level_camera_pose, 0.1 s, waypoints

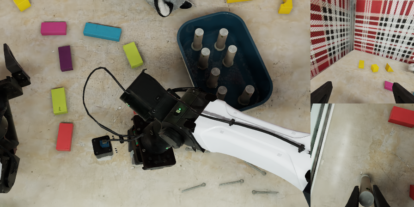R -42 783 191, -44 89 -10, -23 0 97, 20. L -343 703 367, -33 2 95, 94 -8 33, 90. Camera 853, 0 93 36, 100 0 0
R489696298456589490477500597020 L414676342467502595594492533090

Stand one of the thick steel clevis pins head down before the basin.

R488698297454588489475499597000
